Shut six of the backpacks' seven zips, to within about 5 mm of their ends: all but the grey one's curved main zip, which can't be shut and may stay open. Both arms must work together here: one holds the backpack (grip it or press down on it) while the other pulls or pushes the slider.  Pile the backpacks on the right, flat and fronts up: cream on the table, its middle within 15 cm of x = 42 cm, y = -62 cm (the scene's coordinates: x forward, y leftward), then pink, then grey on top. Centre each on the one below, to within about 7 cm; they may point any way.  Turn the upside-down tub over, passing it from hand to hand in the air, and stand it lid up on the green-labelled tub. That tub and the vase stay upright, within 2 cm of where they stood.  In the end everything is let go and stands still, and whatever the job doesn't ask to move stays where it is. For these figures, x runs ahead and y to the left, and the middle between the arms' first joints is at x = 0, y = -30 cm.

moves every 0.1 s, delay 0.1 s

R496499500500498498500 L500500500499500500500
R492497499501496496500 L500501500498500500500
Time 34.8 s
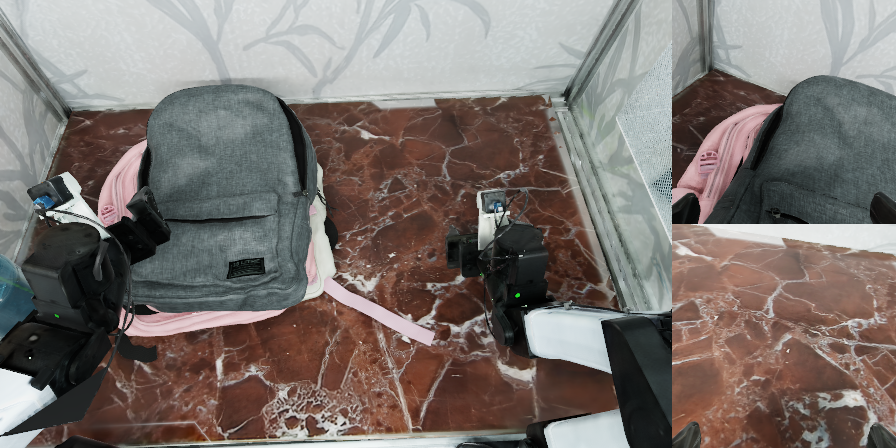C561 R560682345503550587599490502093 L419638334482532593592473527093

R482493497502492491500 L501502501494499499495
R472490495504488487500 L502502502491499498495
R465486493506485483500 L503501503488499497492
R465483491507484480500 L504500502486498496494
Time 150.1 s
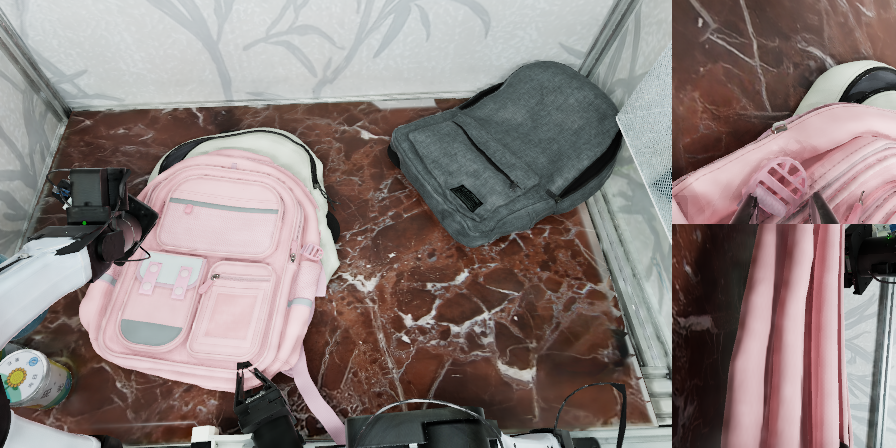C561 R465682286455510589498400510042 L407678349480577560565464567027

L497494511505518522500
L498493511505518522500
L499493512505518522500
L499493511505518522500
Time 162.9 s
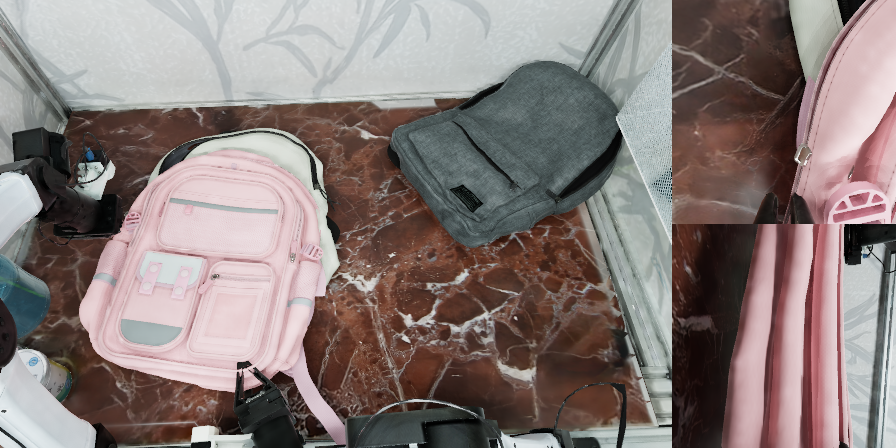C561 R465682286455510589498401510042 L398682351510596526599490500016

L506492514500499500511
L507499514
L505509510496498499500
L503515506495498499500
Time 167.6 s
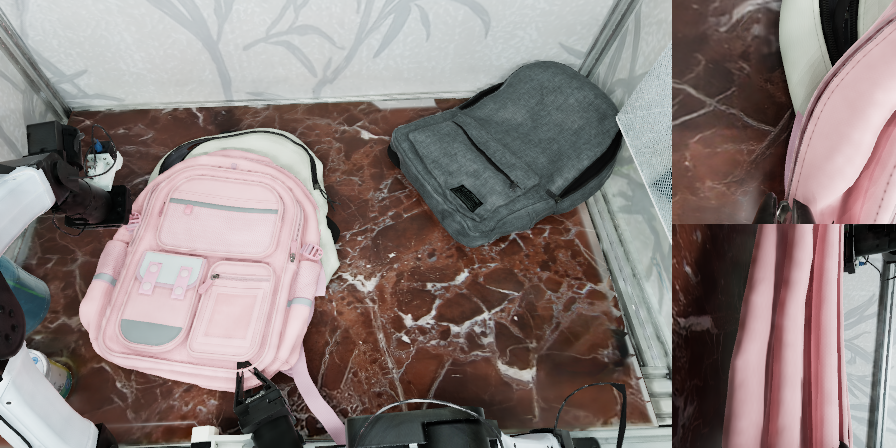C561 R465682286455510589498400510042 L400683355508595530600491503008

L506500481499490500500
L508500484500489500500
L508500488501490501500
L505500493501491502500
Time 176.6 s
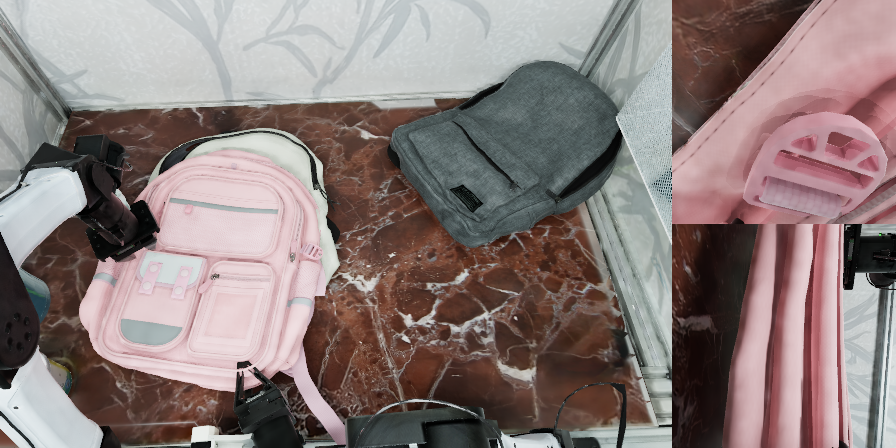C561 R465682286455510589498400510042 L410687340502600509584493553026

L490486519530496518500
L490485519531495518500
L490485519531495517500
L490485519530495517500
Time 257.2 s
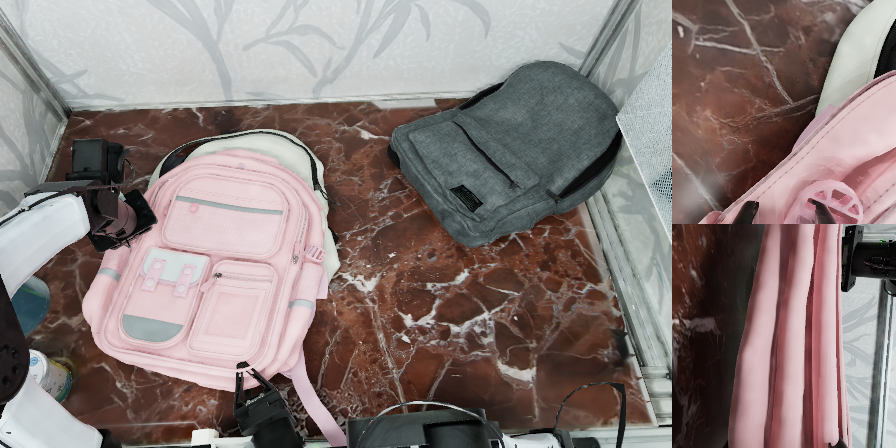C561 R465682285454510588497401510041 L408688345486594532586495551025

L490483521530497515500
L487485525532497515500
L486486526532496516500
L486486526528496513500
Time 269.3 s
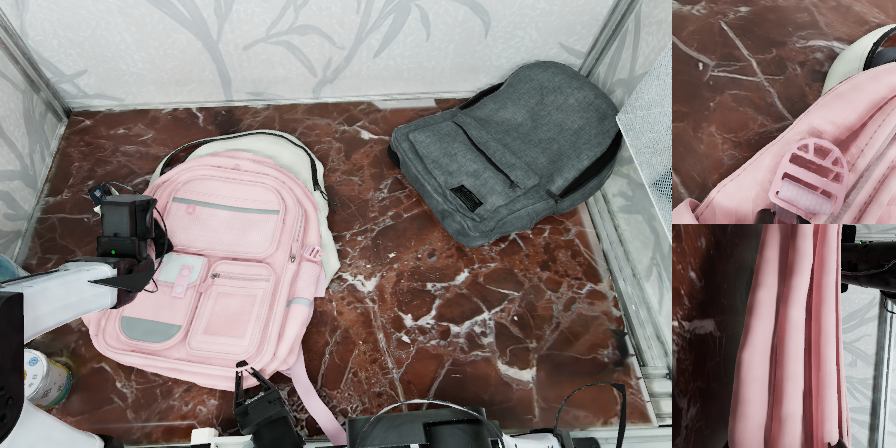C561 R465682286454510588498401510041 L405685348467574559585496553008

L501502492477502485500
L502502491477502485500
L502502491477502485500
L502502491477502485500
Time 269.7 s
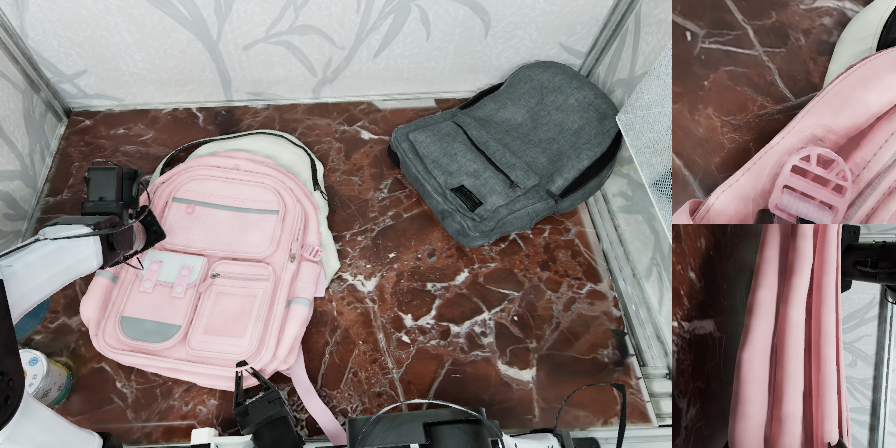C561 R465682286454510588498401510040 L405685348478589541585496553008

L502502490476502485500
L503502490476503485500
L503502490476503485500
L503502490477503485500
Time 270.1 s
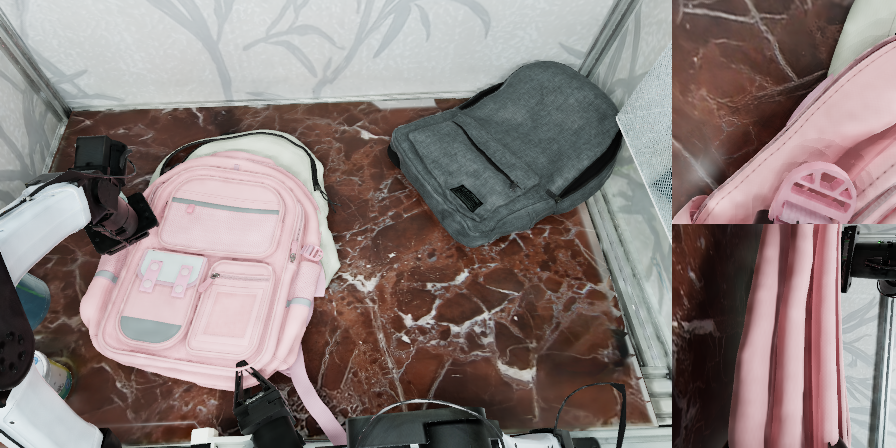C561 R465682286454510588498401510040 L405685348491598519584497554008

L503502490477503485500
L503501489477503484500
L504501489477503484500
L504501489477503484500
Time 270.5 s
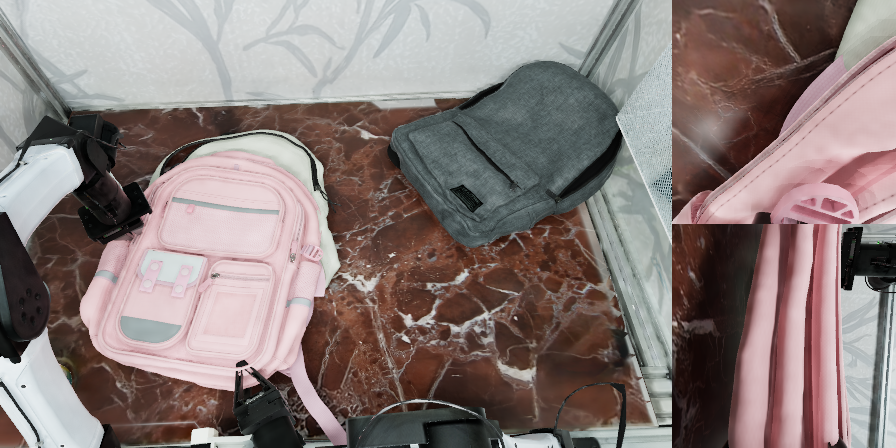C561 R465682286454510588498401510040 L405685348504600497584498554009

L504501489476503484500
L504501489476503483500
L504501490483502486519
L504502490490502490519
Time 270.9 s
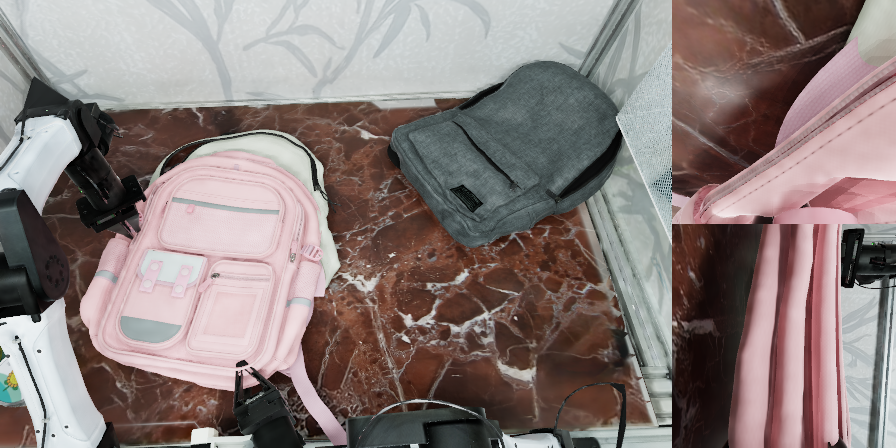C561 R465682286454510588498401510040 L404685348515596476585499553014

L505501490495501493513
L509497493497500493500
L510497495498499494500
L511497496498499494500
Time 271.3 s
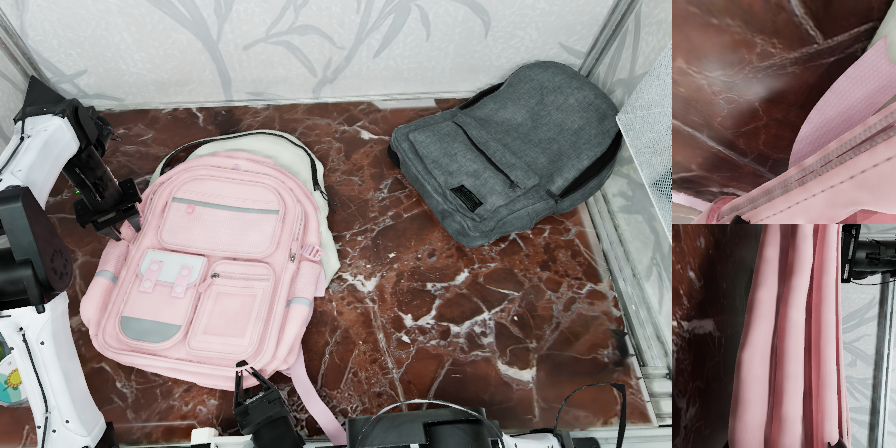C561 R465682286454510588498401510040 L403687347516595473586500552027

L510496496502498496500
L508495497507498499500
L506494500514498504500
L502489506521498509500
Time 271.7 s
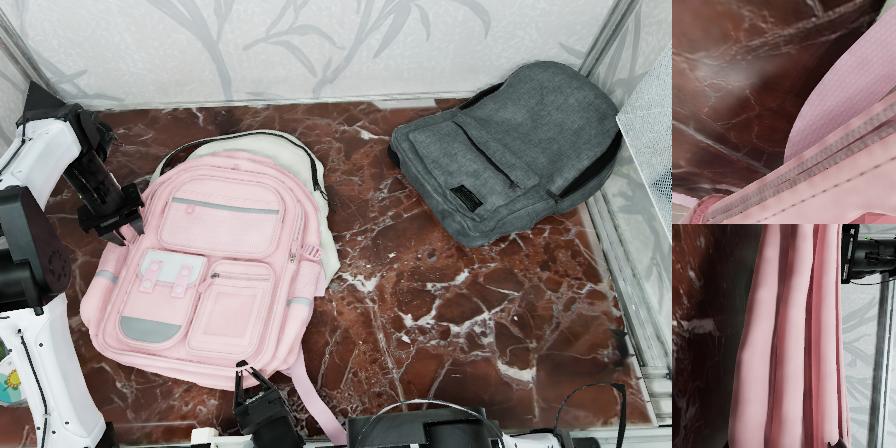C561 R465682286454510588498401510040 L405687343519595474585497552027

L499488511526497512500
L497489517529497513500
L496488519530497514500
L495488522530496514500
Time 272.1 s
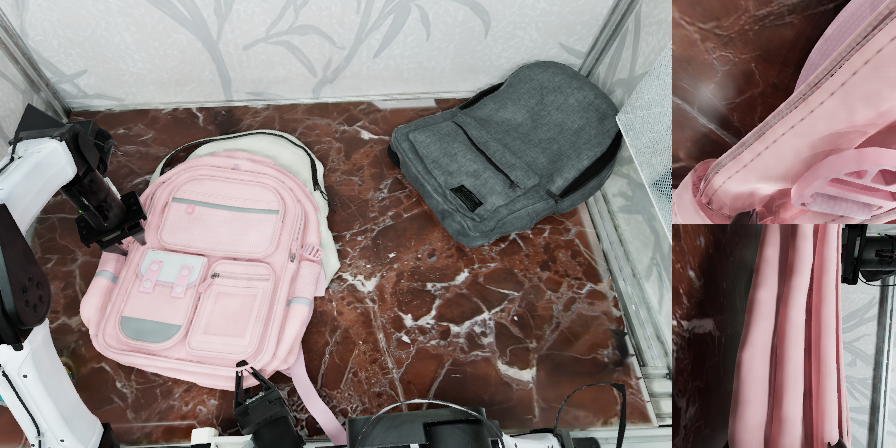C561 R465682286454510588498401510040 L406685340510599492585496552027

L495488523531496515500
L495488523531496515500
L495489523532496515500
L495488523533496515500
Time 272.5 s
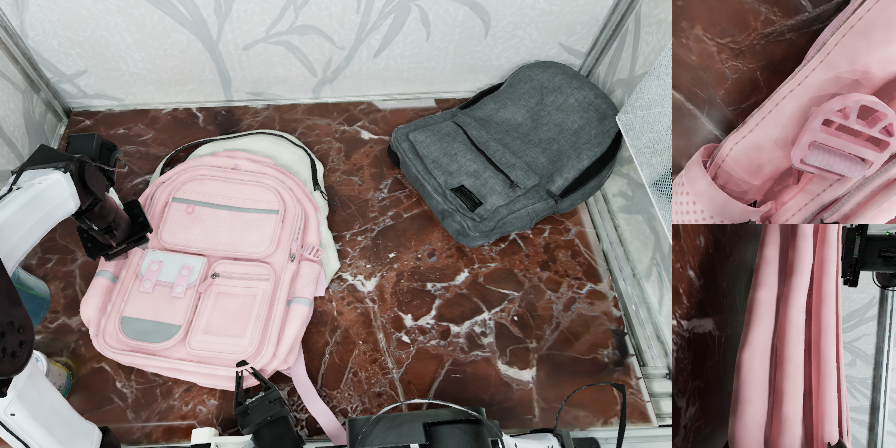C561 R465682286454510588498401510040 L407685340497599512586497551027

L495487524533496515500
L495486524534496515500
L494486523533496515500
L494485521533495515500
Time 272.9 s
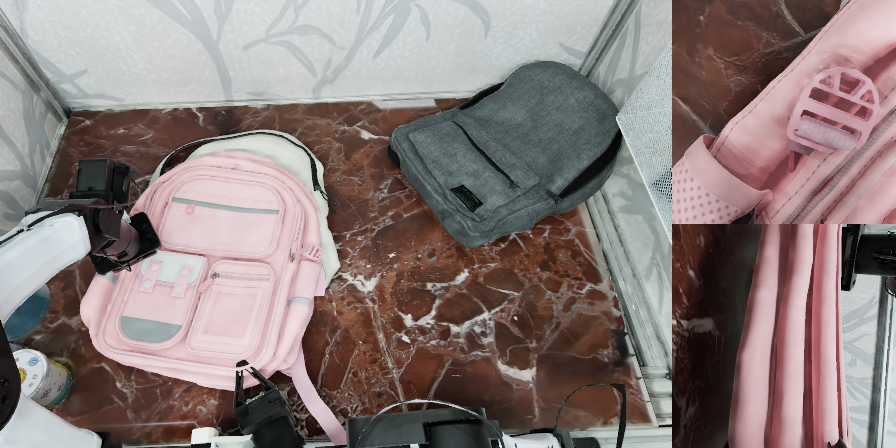C561 R465682286454510588498401510040 L408685339484593534587497550027

L493486520532495514500
L492487519531495513500
L492489519524495509500
L492491517518495506500
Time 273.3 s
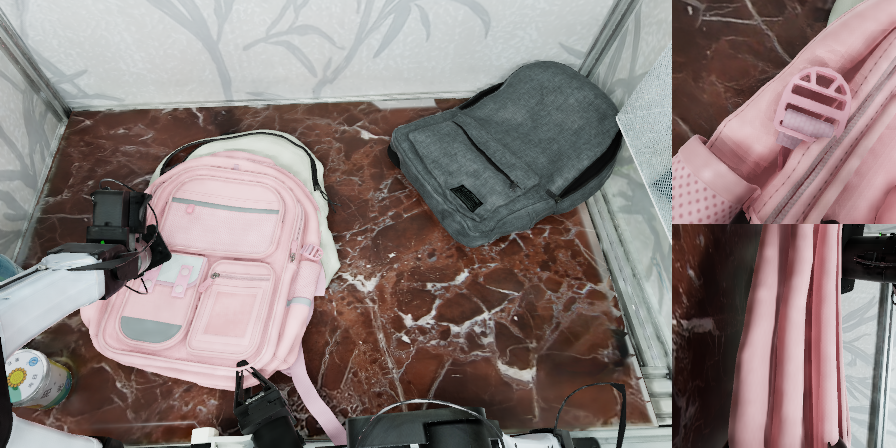C561 R465682286454510588498401510040 L408686341474581552587497549027

L492491515513495504500
L494495513510496502500
L496497511508497502500
L497497509508498501500
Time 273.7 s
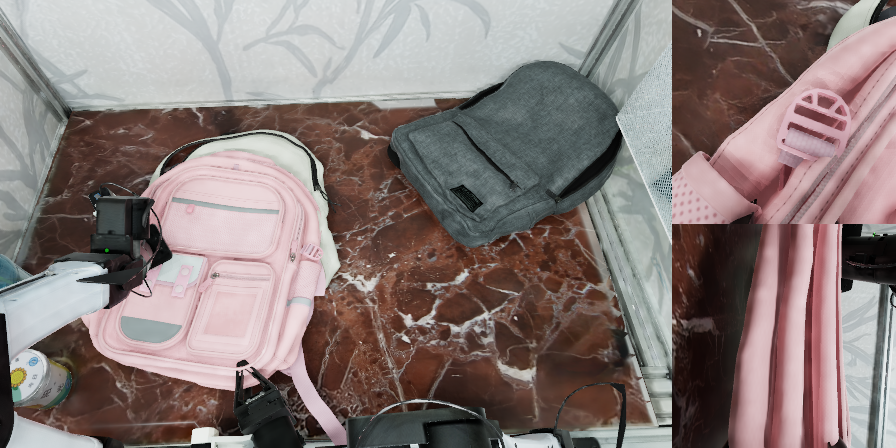C561 R465682286454510588498401510040 L407686343471578556586497550027

L497496508507498501500
L497495507507498501495
L497495506506498501495
L497495506506498501492
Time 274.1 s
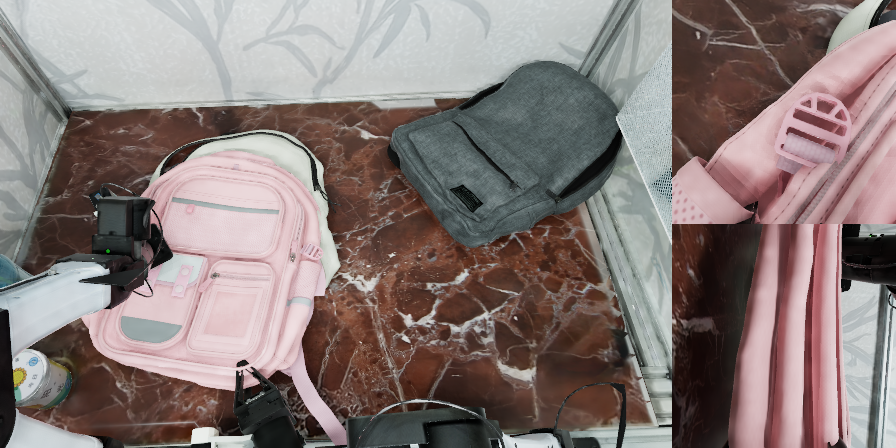C561 R465682286454510588498401510040 L407686343470577556586497551023

L498494507506498500492
L498494507506498500492
L499494507506499500493
L498495506505498500494
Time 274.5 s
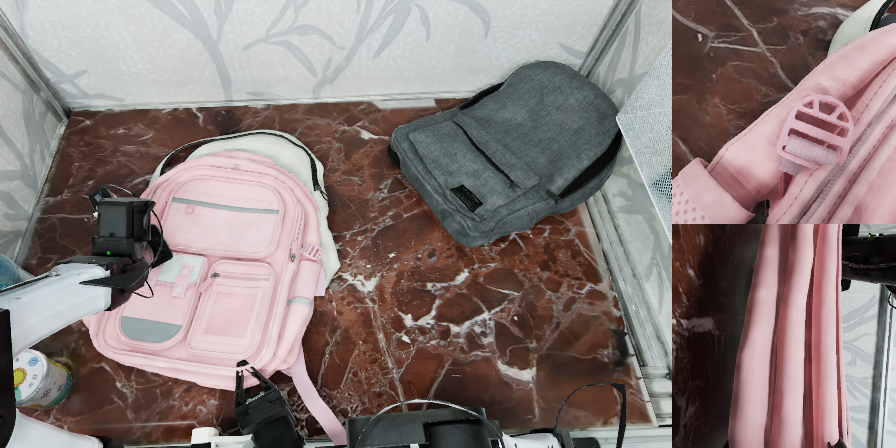C561 R465682286454510588498401510040 L407686343470576558586495551012

L498496504503498500495
L497496503502498500495
L497496503502498501495
L498496503502498501495
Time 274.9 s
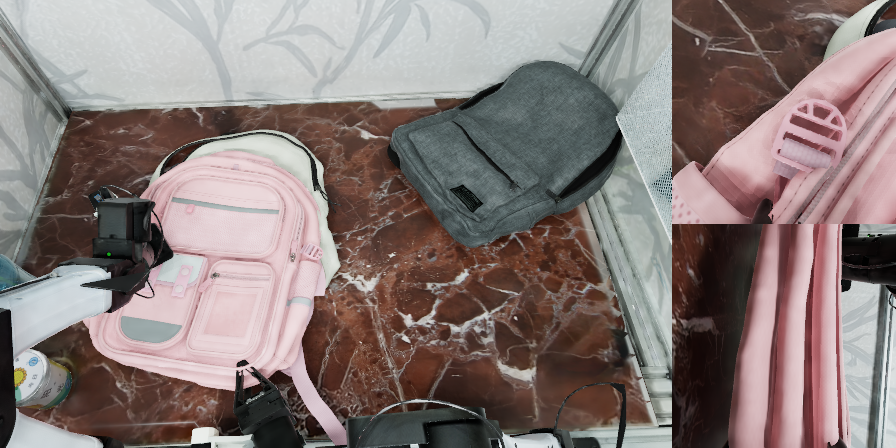C561 R465682286454510588498401510040 L407686344470575559586495551010

L497496503502498501506
L498496503
L498496503
L498496503
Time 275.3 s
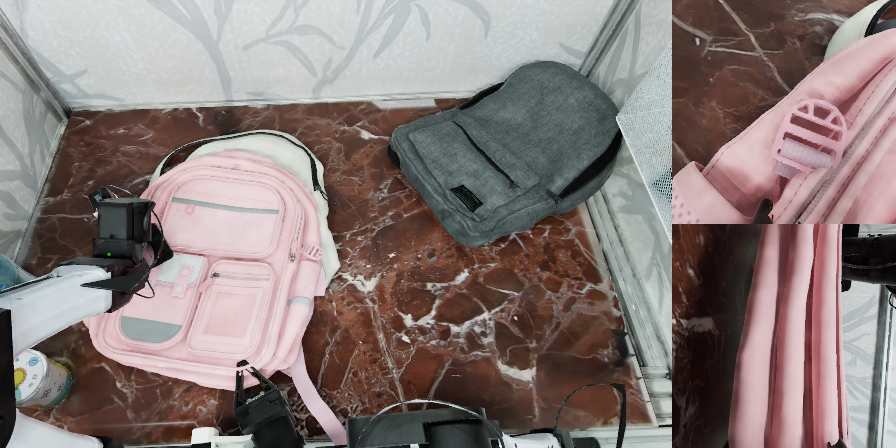C561 R465682286454510588498401510040 L407686344470575559586495551010

L498496503
L498497502
L498496503
L498497502
L498497503
L498497502
L498497502
L498497502
L498497502
L499497502
L499497500494500496500
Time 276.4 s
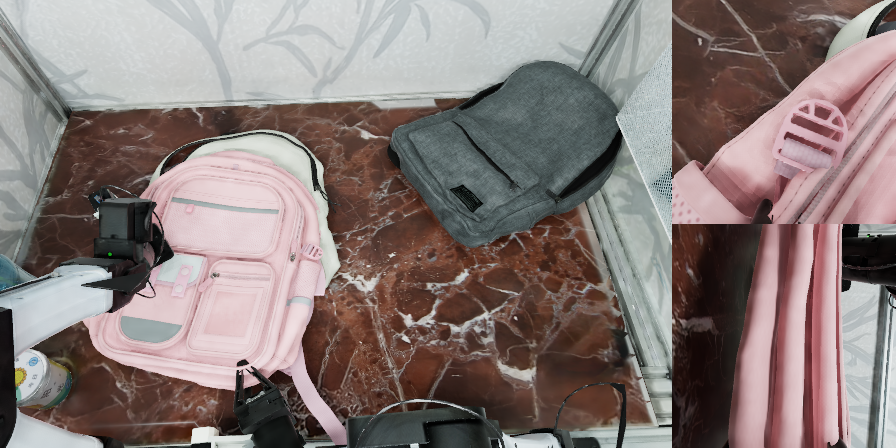C561 R465682286454510588498401510040 L407686344469575559585495552010

L500498498487501493500
L501497496481501489500
L501496495478502487500
L502496493477502485500
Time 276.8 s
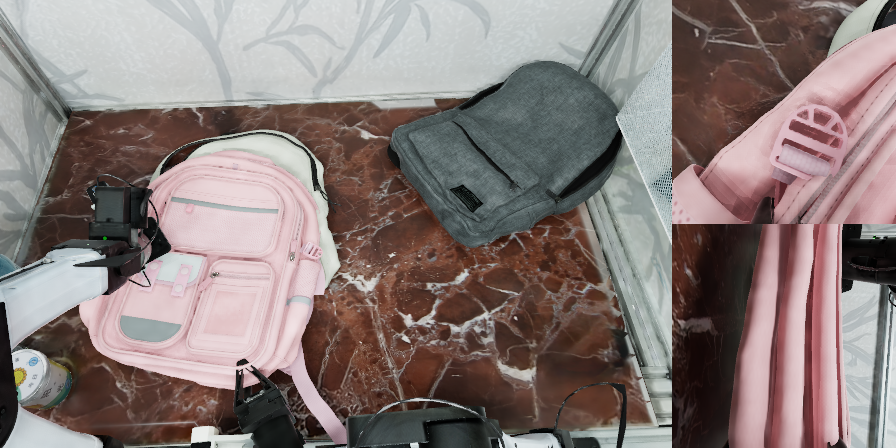C561 R465682286454510588498401510040 L407685344474584548585496552010

L502495492476502485500
L502495491476502485500
L502495491476502484500
L502494491476502484500
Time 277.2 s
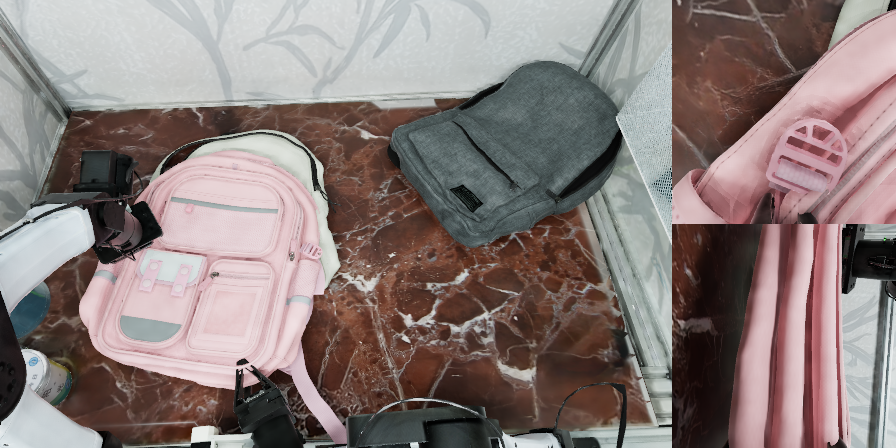C561 R465682286454510588498401510040 L406684345487595528585497553010

L502494490476502484500
L502494489475502484500
L502494489475502484500
L502493488475501483500
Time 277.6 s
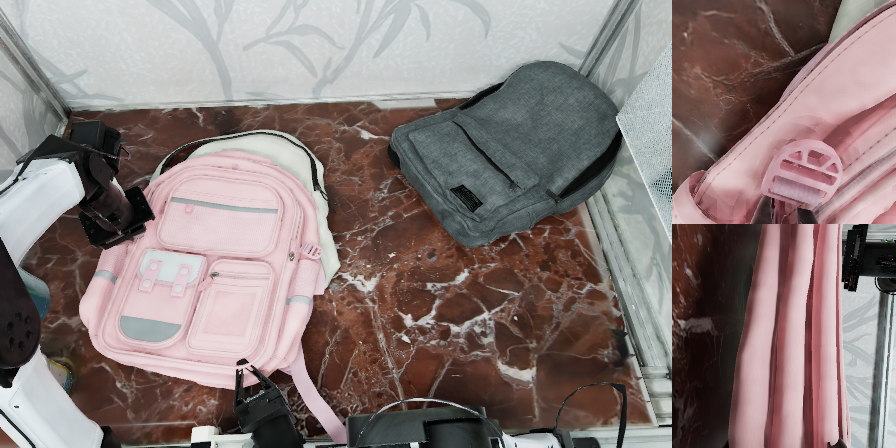C561 R465682286454510588498401510040 L406683347500600505585497552010

L501493487475501483500
L501493487474500483500
L501492486474500483500
L501493485480500486500
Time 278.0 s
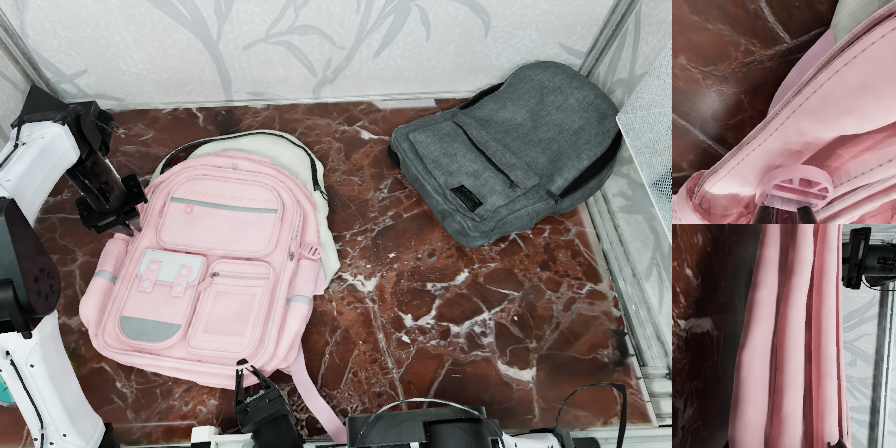C561 R465682286454510588498401510040 L406682349513598484586498551010

L501495483487499490500
L501496482491499493500
L502496483492499494500
L503496484493499494500
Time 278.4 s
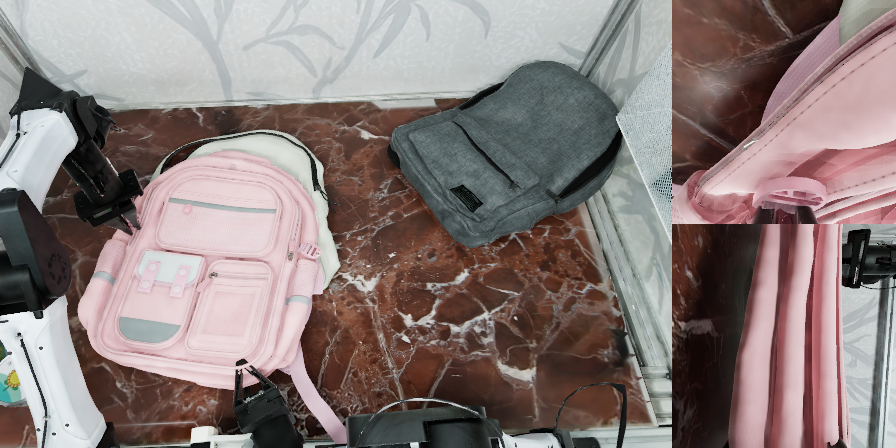C561 R464682286454510588498401510040 L405682348516596479585498552010

L503496485493499494500
L504496485494499494500
R502501501 L505496487494499495500
R502501502 L506497488495500496500
